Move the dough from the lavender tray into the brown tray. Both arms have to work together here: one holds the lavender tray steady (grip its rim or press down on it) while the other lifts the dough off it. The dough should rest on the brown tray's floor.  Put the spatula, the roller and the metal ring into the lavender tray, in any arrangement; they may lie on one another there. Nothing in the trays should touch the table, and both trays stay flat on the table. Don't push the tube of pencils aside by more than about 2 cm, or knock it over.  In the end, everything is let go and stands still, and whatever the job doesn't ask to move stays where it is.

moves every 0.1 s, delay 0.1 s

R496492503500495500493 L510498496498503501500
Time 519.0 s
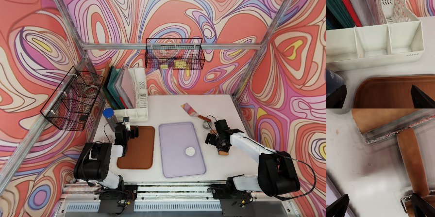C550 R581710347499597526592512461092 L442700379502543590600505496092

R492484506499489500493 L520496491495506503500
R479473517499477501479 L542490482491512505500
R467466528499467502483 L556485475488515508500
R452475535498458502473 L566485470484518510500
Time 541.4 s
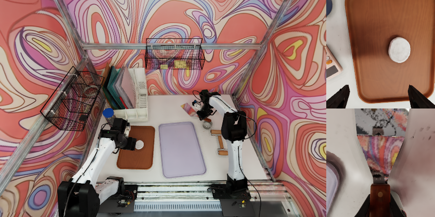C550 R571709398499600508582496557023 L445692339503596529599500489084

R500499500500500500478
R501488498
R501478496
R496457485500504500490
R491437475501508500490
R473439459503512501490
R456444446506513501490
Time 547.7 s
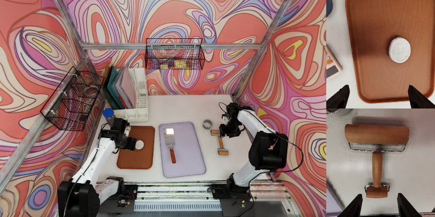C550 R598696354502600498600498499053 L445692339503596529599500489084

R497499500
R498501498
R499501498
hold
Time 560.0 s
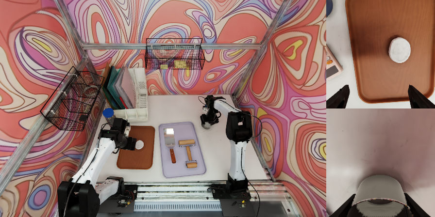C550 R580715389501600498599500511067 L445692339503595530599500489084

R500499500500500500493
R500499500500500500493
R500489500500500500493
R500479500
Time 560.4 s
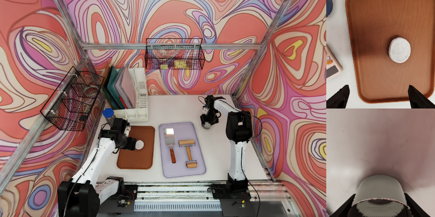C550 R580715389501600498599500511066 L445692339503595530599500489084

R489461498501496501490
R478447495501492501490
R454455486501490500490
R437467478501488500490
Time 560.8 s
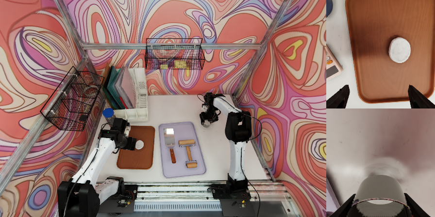C550 R578710389501600497599500513066 L445692339503595530599500489084

R426481472501488500490
R425490472501490500490
R430498474501493501490
R434504477501494501490
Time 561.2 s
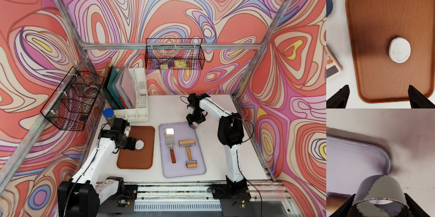C550 R551704381501600498595499532066 L445692339503595530599500489084

R455518486
R474532495
R492535503500504500490
R502533506500504500490
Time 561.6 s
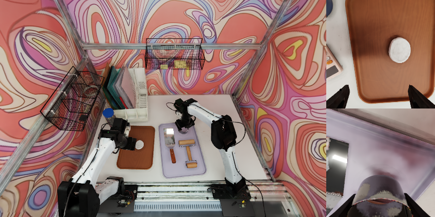C550 R535708373501600498592500539066 L445692339503595530599500489084

R502520507501503500490
R502510507502503501490
R502505507502503501490
R503505505
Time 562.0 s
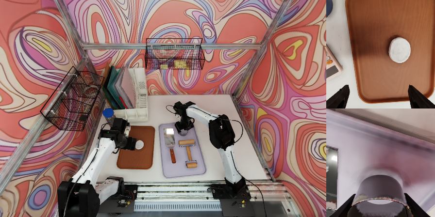C550 R535713374501600498593500538066 L445692339503595530599500489084

R504505504
R504504504
R504504503
R503503502
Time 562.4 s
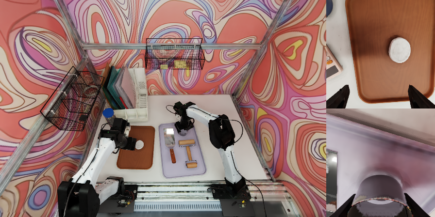C550 R535714374501600499593500537066 L445692339503595530599500489084

R503503501
R501502500
hold
hold
hold
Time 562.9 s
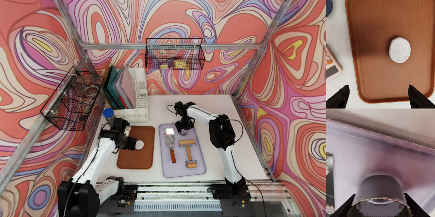C550 R535714375501600499594500535066 L445692339503595530599500489084

hold
hold
hold
R500499500500500500523
R500498500500499500523
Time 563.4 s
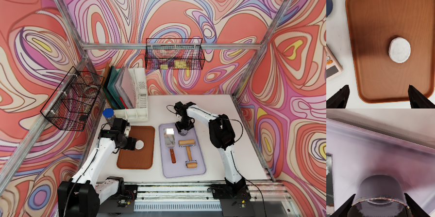C550 R535714375501600498594500535069 L445692339503595530599500489084

R500487500500500500516
R500476500
R500454501
R499436501
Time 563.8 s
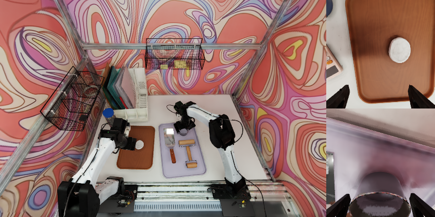C550 R535713375501600498594500535088 L445692339503595530599500489084

R501437499
R503447495
R507468490497500498500
R507482490496500497500
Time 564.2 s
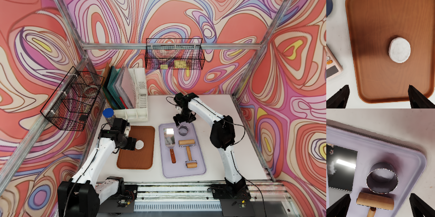C550 R533696378499600501593501535088 L445692339503595530599500489084

R506492492497500498500
R503494496
R502495499
R501495500
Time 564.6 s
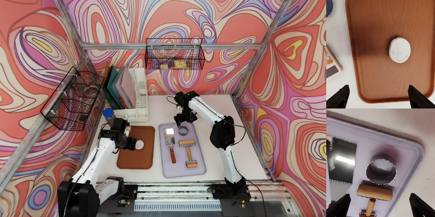C550 R535693375501600498594500535088 L445692339503595530599500489084

R500495501
R500496501
R500498501
hold
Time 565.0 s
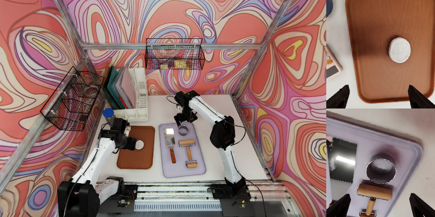C550 R535693375501600498594500535088 L445692339503595530599500489084

hold
hold
hold
hold
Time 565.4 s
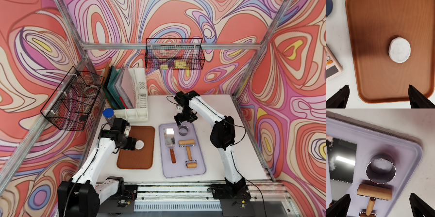C550 R535693375501600498594500535088 L445692339503595530599500489084

hold
hold
hold
hold
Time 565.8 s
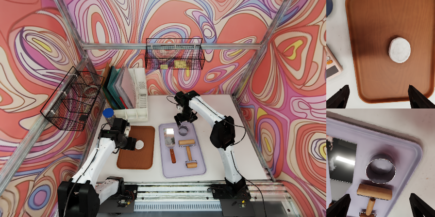C550 R535693376501600498594500535088 L445692339503595530599500489084

hold
hold
hold
hold
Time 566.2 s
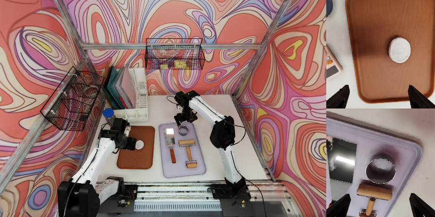C550 R535693376501600498594500535088 L445692339503595530599500489084

done
